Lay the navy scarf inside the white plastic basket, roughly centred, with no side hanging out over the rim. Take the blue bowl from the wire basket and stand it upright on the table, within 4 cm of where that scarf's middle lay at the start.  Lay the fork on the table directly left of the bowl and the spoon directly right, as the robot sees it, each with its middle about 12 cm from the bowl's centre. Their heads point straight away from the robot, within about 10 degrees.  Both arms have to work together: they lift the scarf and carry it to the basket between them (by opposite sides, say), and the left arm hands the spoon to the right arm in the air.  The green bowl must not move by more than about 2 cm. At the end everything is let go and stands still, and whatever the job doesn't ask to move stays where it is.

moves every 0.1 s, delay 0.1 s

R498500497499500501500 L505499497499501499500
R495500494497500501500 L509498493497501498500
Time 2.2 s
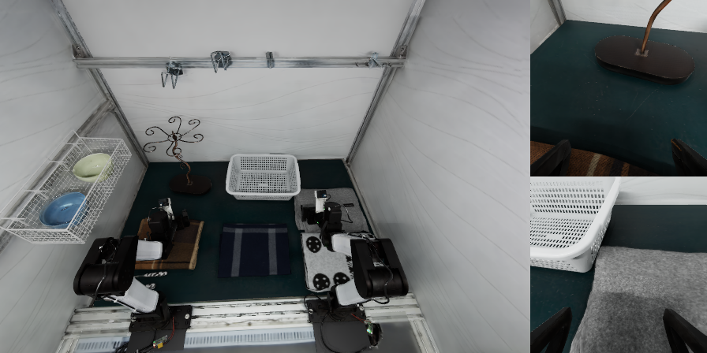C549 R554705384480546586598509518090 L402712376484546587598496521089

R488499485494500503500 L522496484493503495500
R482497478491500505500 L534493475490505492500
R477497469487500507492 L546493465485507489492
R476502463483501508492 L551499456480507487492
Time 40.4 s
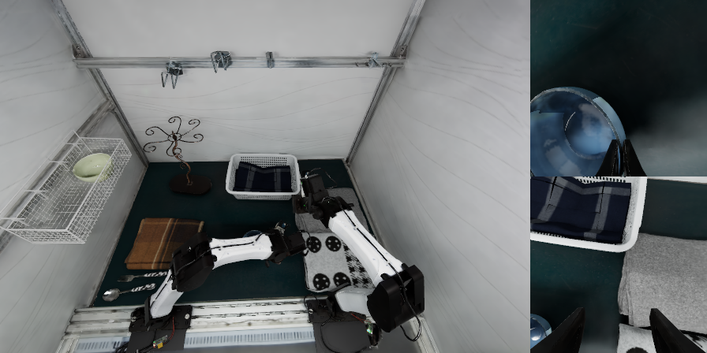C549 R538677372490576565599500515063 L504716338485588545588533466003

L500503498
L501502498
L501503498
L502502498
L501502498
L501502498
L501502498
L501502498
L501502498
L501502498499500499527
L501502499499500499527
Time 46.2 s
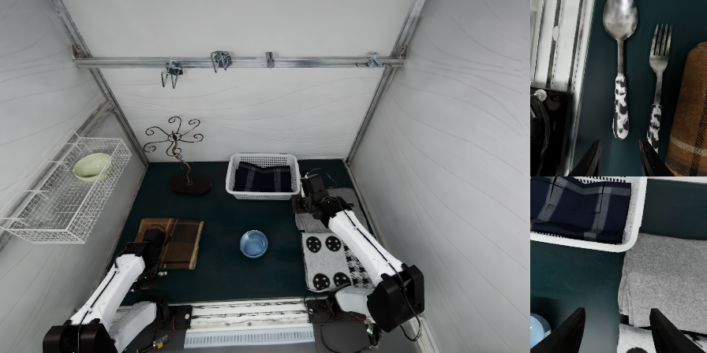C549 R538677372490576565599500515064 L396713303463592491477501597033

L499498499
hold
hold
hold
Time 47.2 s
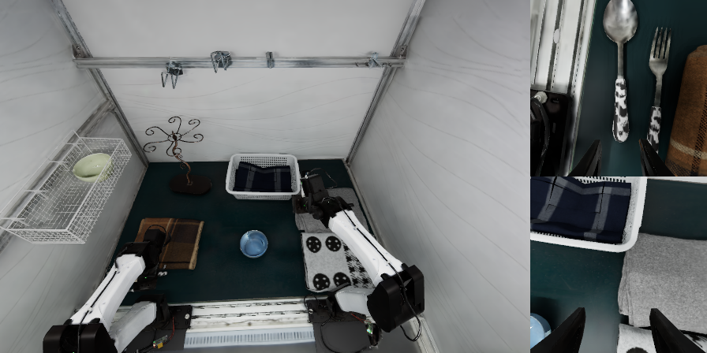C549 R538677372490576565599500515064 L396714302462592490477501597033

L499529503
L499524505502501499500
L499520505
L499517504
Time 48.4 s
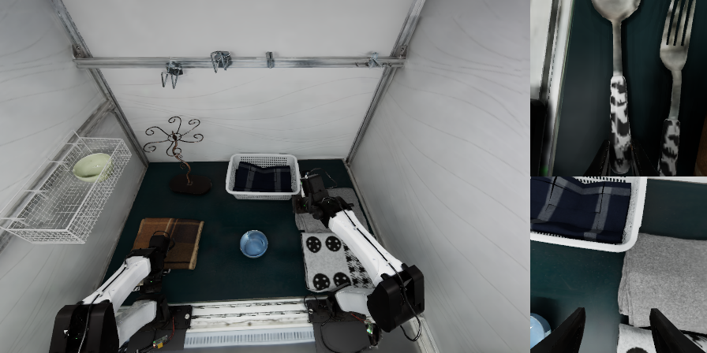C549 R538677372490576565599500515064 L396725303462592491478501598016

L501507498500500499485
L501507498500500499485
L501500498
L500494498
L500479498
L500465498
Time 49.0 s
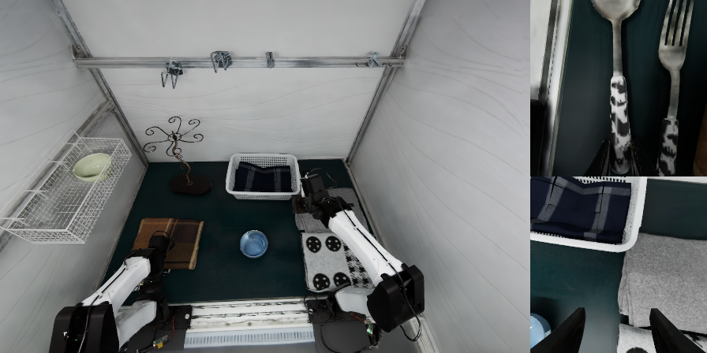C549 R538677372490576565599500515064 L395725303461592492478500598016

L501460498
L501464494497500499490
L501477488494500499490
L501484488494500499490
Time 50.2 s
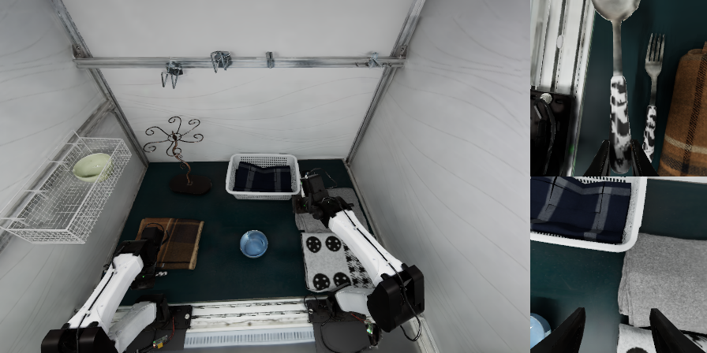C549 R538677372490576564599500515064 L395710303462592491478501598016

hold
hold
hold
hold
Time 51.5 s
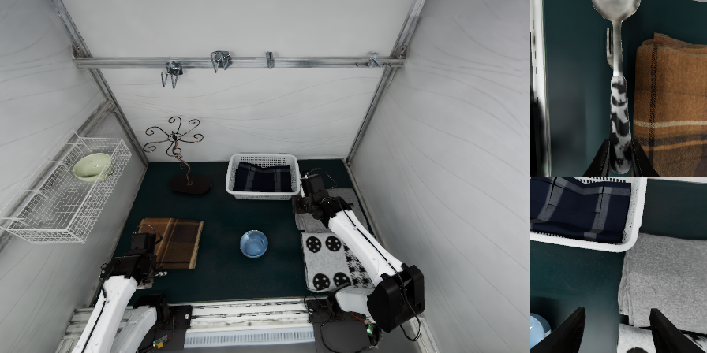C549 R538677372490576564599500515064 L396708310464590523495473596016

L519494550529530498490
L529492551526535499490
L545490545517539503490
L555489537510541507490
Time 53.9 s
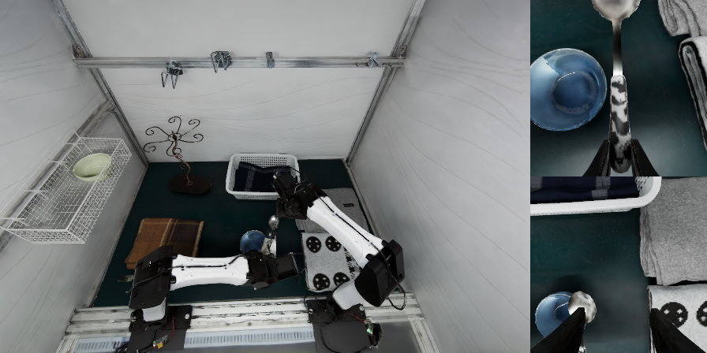C549 R525680360499591541600504493064 L510703324512580558599496484016

R502503480489513498500 L524500499505505503490
R502502483491510498500 L519500500505504502490
R502501487493507498500 L511501500505503501490
R502500490495504498500 L508501500505502500490
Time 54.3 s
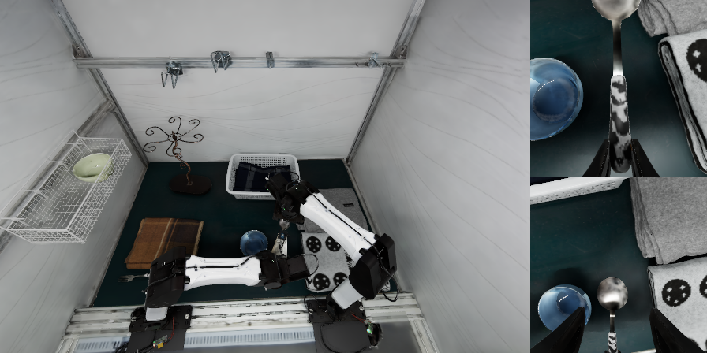C549 R524681355505595531598501481064 L516702323513580559598500478016

R502500493497502498500 L507501500504501500490
R502500494497501499500 L507501501504500499490
R502499495 L507501501504500499490
R502499495 L507501501504500499490
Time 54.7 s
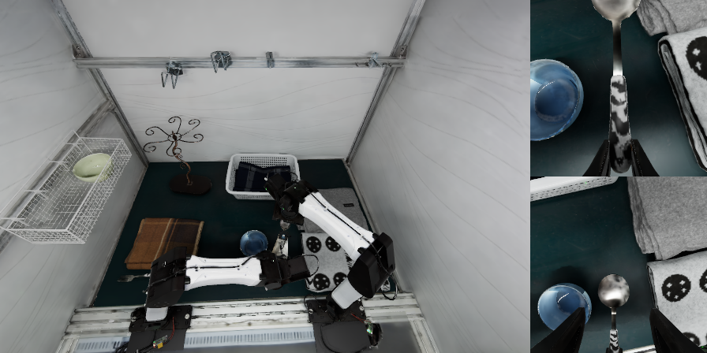C549 R524681355506595530598501479064 L516702323512580559597501477016

R502499496 L507501501503500498490
R501500497 L506499501502500498490
L505498501502500497490
L503498501
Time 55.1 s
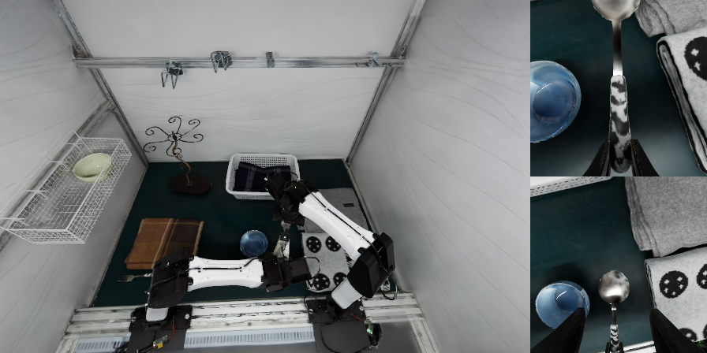C549 R525681354507596528598499479064 L517703323513578561597502477016

hold
hold
L498501500
L498502499
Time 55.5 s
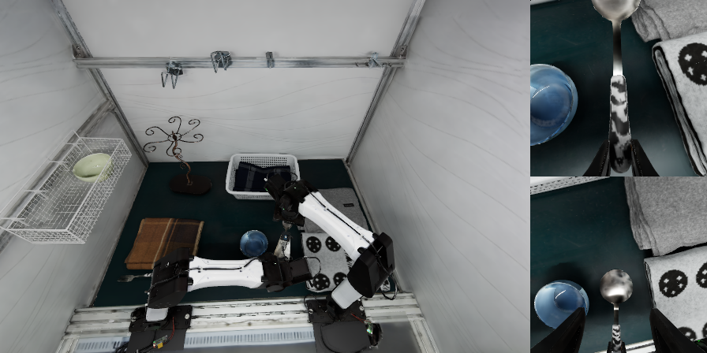C549 R525681353507596528598499479064 L519702324514577562597500477016

L498502499
L498501499
L498501499
L498502499
L498502499
L498501500
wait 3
R500506501
R500513502501500499500
R501524503
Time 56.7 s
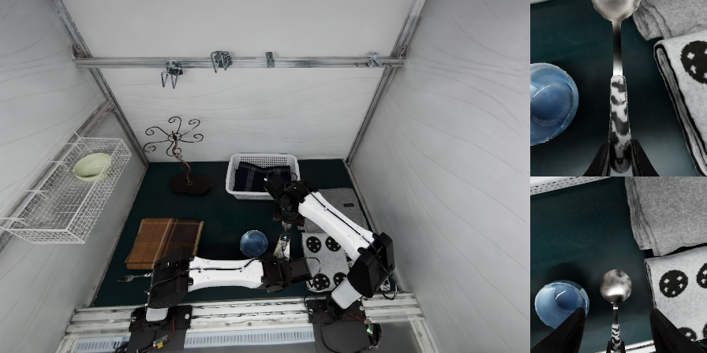C549 R524682354507596528598500479064 L518703324514577562597501477016

R502534502501501498500
R503535505
R502530509503501500500
R502521511504501500500
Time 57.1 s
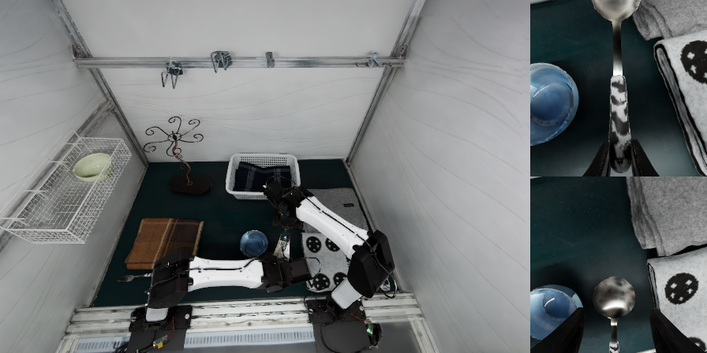C549 R525691353508596527598498479064 L518703324514577562597501477016

R502517510503500500500
R503511507
R505508505
R506506503
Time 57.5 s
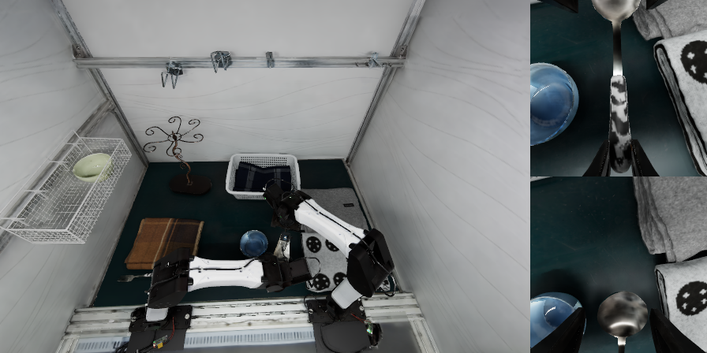C549 R523695355506595529598501479064 L518703324514577562597501477016

R507507502
R508507501
R508507501
R507506500
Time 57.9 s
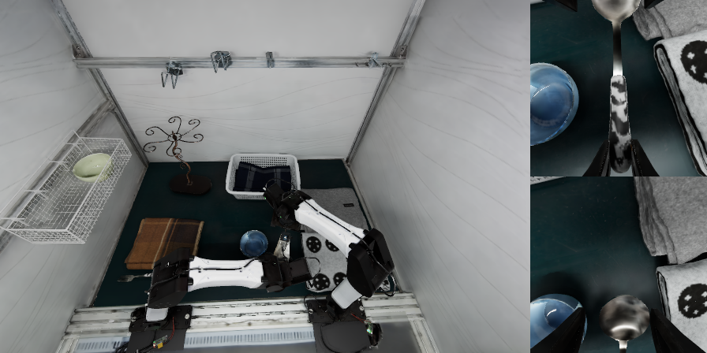C549 R523695355506595530598501479064 L518703324514577562597501477016

R504503501
R502501501
hold
hold
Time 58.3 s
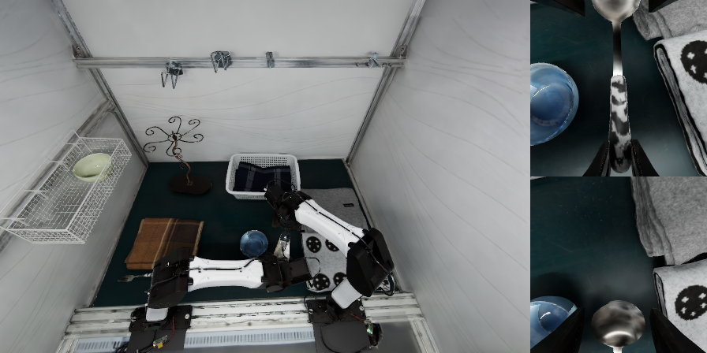C549 R524696355507595529598499479064 L518703324514577562597501477016

hold
hold
R501500499500501500460
R500500499500501500460
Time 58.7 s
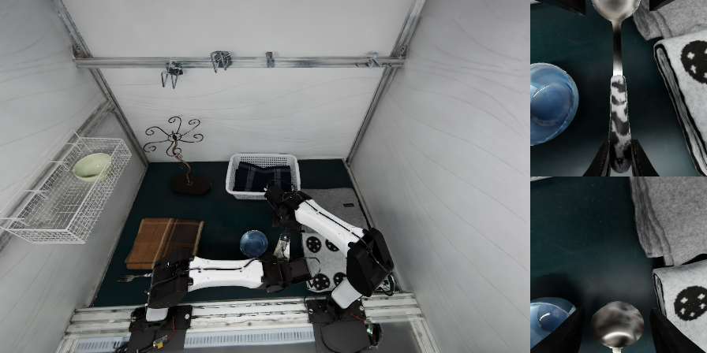C549 R525696356507595530598499479055 L518703324514577562597501477016

R500500499500501500473
R500500499500501500486
R500500500500500500487
R500500500500500500487
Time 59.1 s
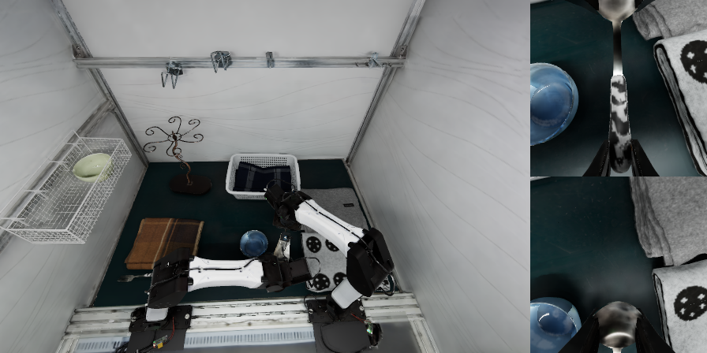C549 R525696356507595530598499479032 L518703324514578562597501477016

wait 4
L500499499500500500526
L500500500500500500526
L500500500500500500521
hold
L500504500
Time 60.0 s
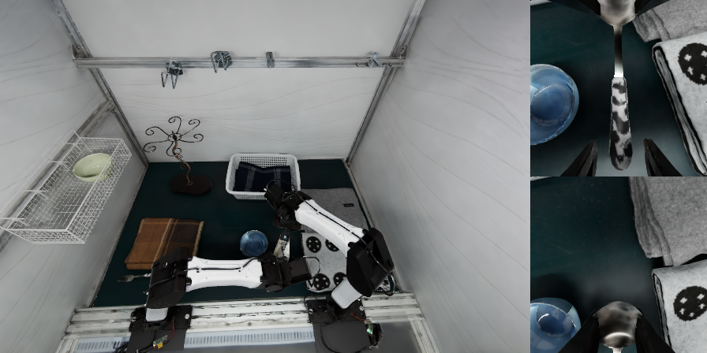C549 R525696356508595530598499479032 L518702324515577562597500477041

L500504500
L499497497
L498491494
L493476489499499501500
L490460484
R499502500498498500490 L467463489498493496500
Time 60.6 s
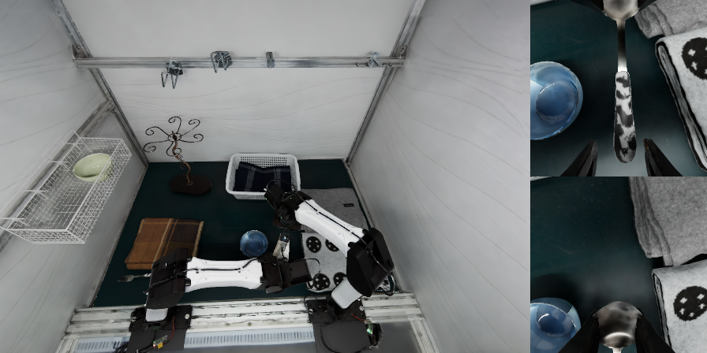C549 R525696356508595530598499479032 L517700322512578561597503477041

R497505501496496501490 L443475496497489494500
R494515503491489502490 L422493503496485495493
R490521504487482503490 L418505506495483496493
R486529506485477504490 L422508508495482494493
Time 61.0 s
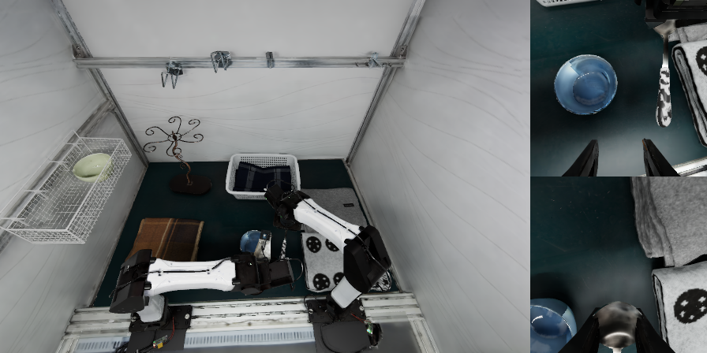C549 R525700356508597524598496483032 L499692319512579561599497485036

R481533507485475506490 L425509507495482493500
R481533507489479507490 L425509506494481492500
R483532506493484507490 L426508505494480491500
R486530505497488507490 L426510505494478491495
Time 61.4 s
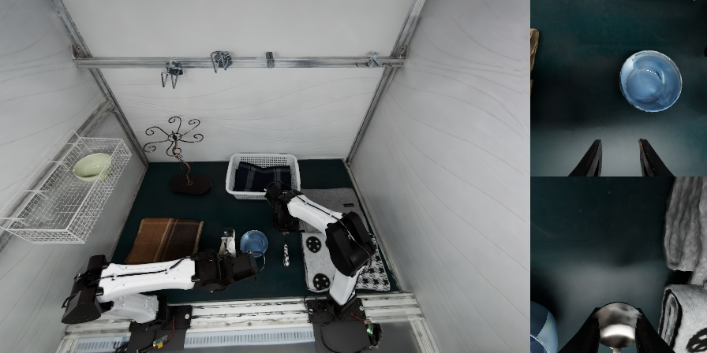C549 R523713357505599509600494502032 L473693321506580559599489504032

R490531502497492506490 L425512504494477491495
R492526501498494505490 L425515503493473489500
R493519502499496504490 L425517502493470487500
R493512502500497504490 L430518501494468485500
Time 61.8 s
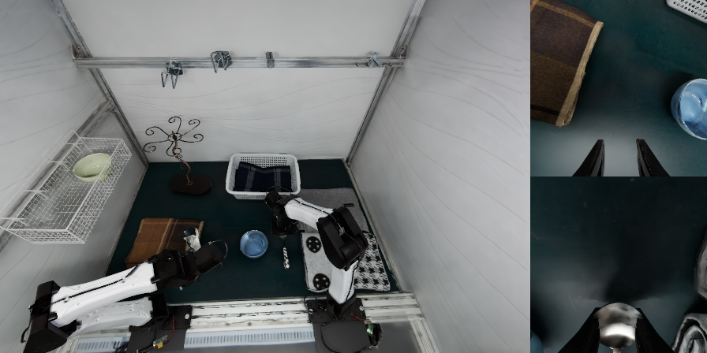C549 R522722357503600506600497508032 L447695323501581558592476532027

R494509502500498504490 L435519500494468484500
R495506500499498503490 L443519498496469484500
R496504499499498503490 L448519498497470484500
R496502499499498503490 L454519497500472484500
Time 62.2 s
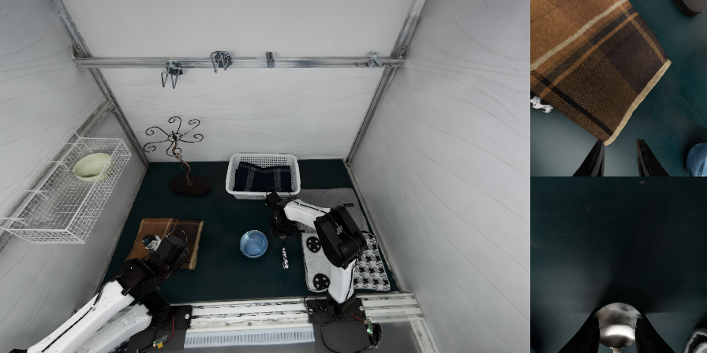C549 R521725358501600507600498509032 L423699323492582557564461566027

R496502498499499503490 L456518498502473483500
R496502498499499502520 L462515498501474486500
R496502498499499502520 L465513499499474489500
R497501498499499502515 L474511498492478495500
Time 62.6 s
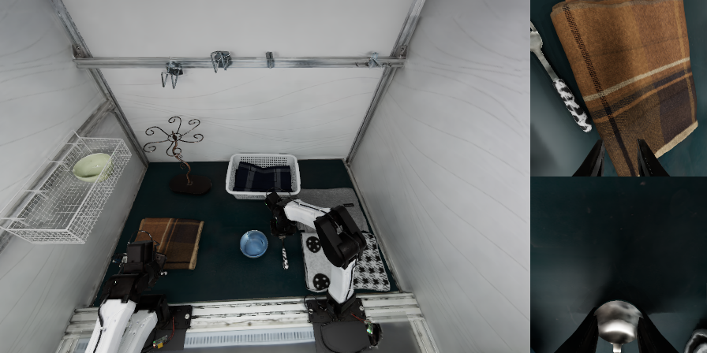C549 R521725358501600508600498509043 L404705319480584551526454585027

R498502497 L477512495485477499500
R499495498 L480510493483478502500
R500489498 L478504493484476504500
R501471498 L479499493488478505500
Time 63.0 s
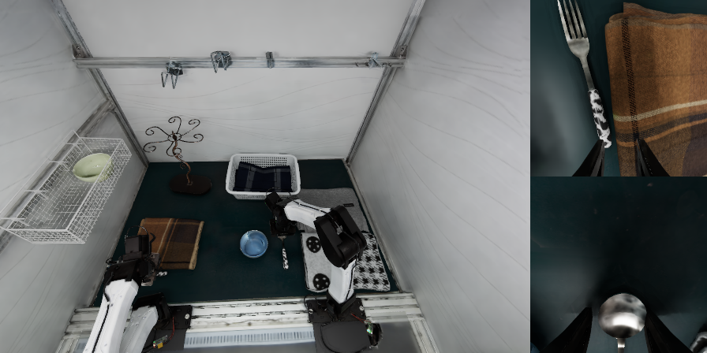C549 R520725358499600507599500510051 L397711316474592530504470595027

R502453500 L481498493490481505500
R512436505506501500500 L485497494493485504500
R522427507511502501500 L488497495495489503500
R533434506513502500500 L492496497497492502500
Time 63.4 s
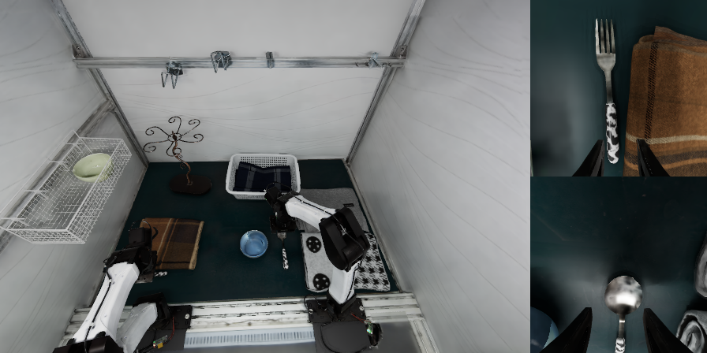C549 R521715359498600508599502510051 L393713314468594514490482598027

R537444506513502498500 L494496498498495502500
R533458506511502497500 L496496499499497502500
R528465505510501496500 L496496500499497501500
R521473504508501496500 L497496500
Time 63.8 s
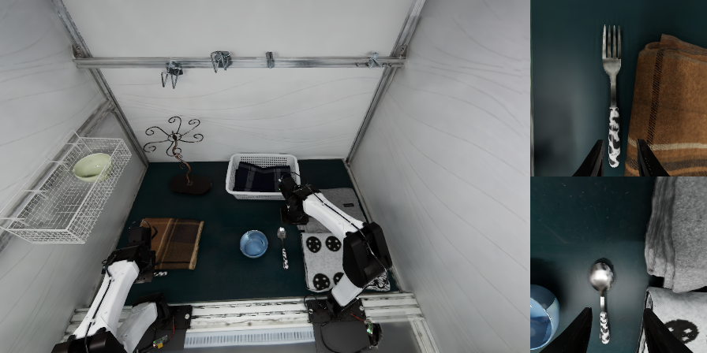C549 R530700361496598519600503507051 L392713313467594512486483598027

R516478503507500497500 L497496500
R512483502505500497500 L497496500
R509486502504501498500 L498498499
R507488501504501498500
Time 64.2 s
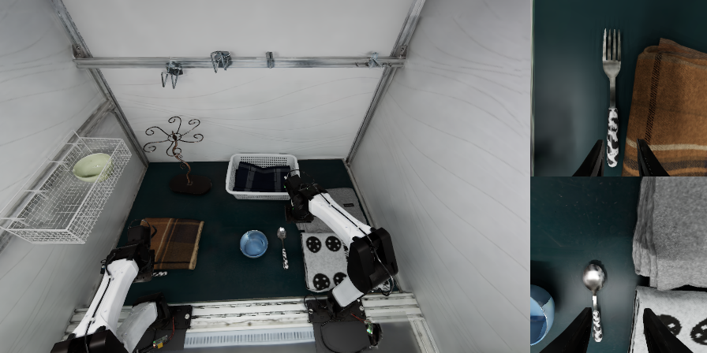C549 R533697361497597522600502507051 L392712313466593511485483597027

R506488501504501498500
R506488501504501498500
R506488501504501498500
R505489501503501498500
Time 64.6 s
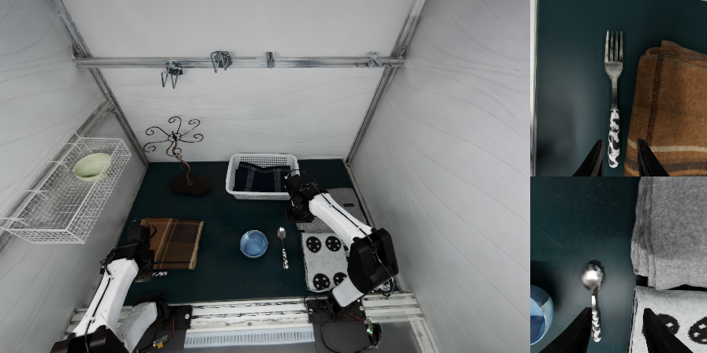C549 R534696361497597523600501507051 L392712313466593510484484597027

R503493501
R502496502
R500496502
R499496503
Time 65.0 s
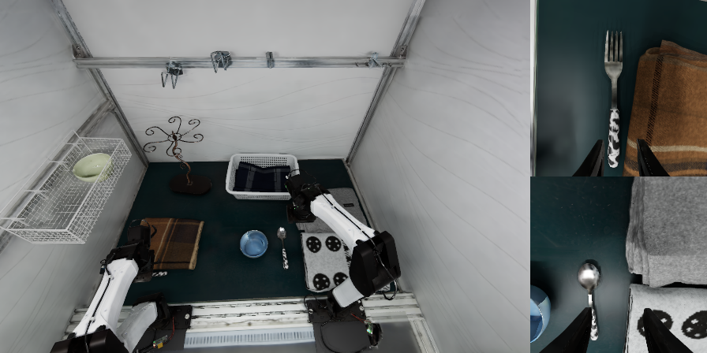C549 R535695361499597525600499506051 L392712313466593510484484597027

R499498502
hold
hold
hold
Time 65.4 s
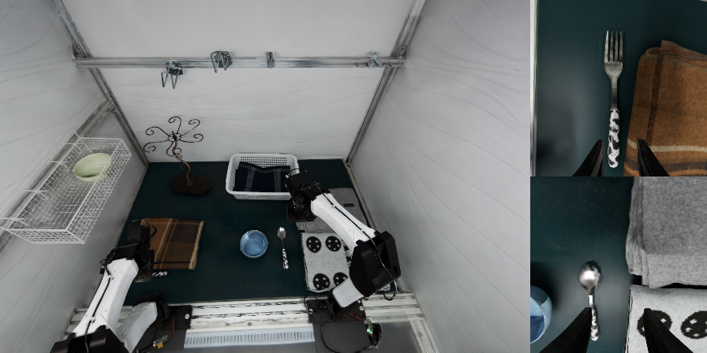C549 R535694361499597526600499506051 L392712313466593510484484597027

L500505501
L500510501
L500518501500501501500
L500527499
L500530498500502501500
L500528500
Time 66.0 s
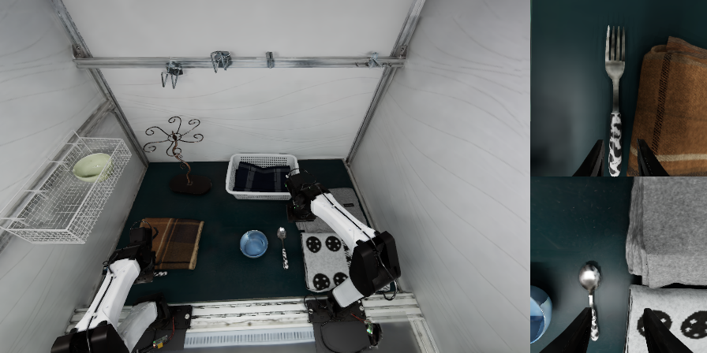C549 R535694362499597526600499506051 L392716313466594509484485598027

L500521503
L500518504
L500514503
L500513502
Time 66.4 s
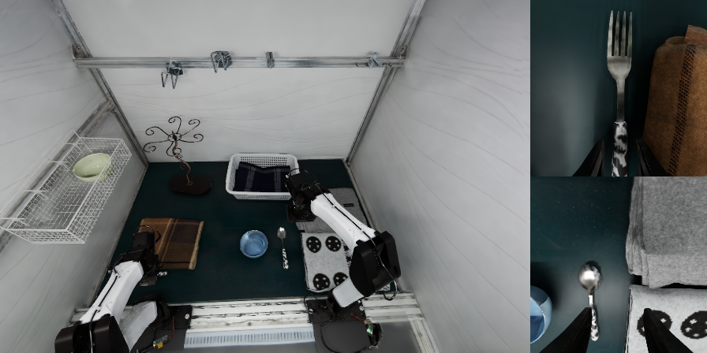C549 R535694362499597526600499506051 L392722313466593510484484597027

L500510500
L500508499
L500506499
L501506498
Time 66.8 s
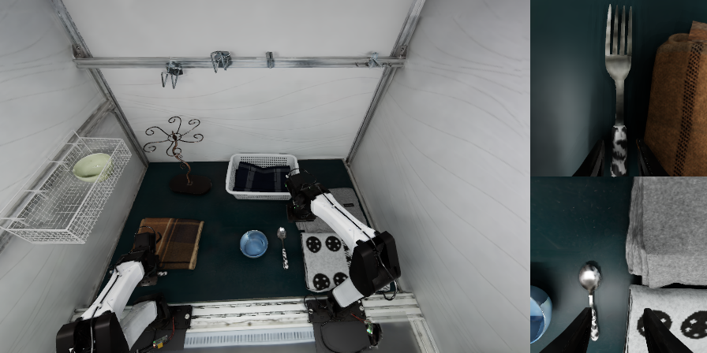C549 R535694362499597526600499506051 L392724313465593510484484597027

L501505498
L501505498
L500504498
L500503499
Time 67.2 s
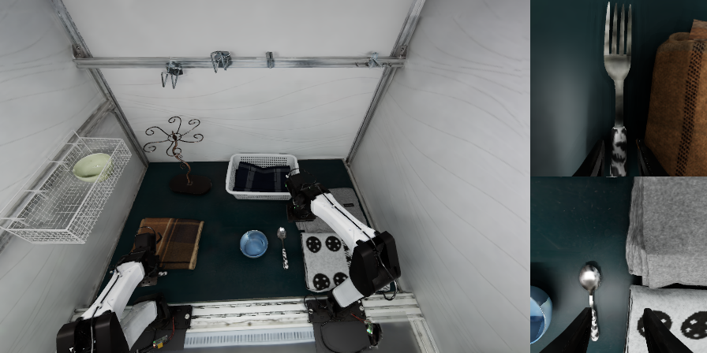C549 R535694362499597526600499506051 L392724313465593511485483597027

hold
hold
hold
L501501498
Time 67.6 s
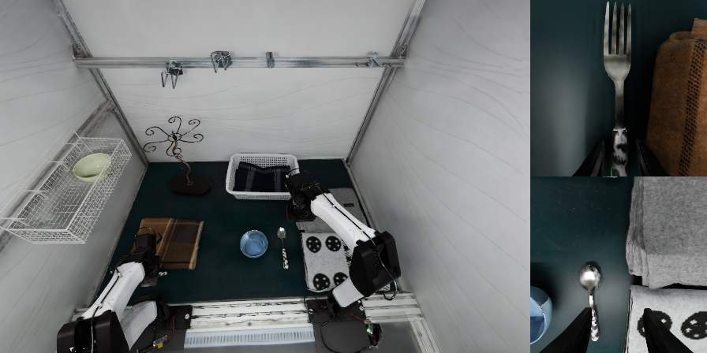C549 R535694362499597526600499506051 L391725313465593511486483598027

L501501498
hold
hold
hold
L500501499499500499473
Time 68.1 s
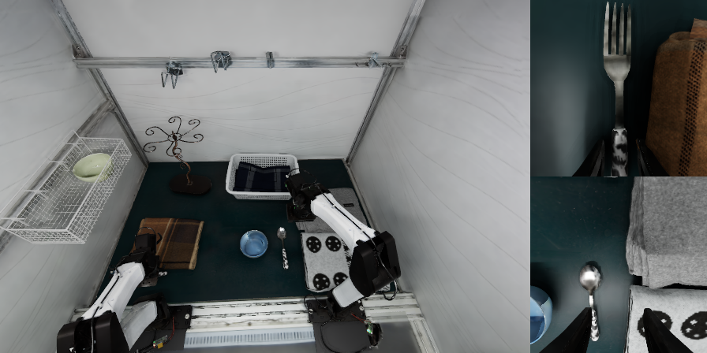C549 R535694362499597526600499506051 L391725313465593511486483597027

L500501499499500499473
L501500500500500499491
L501500500500500499491
L501499500500500499491
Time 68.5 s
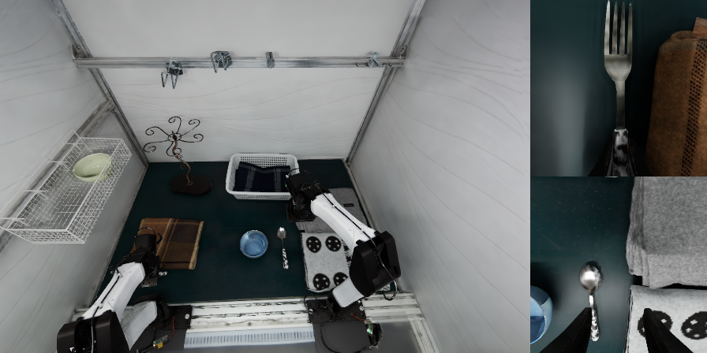C549 R535694362499597526600499506051 L391725313465593511486483598010

L501494500
L501488500
L501474500
L500461503
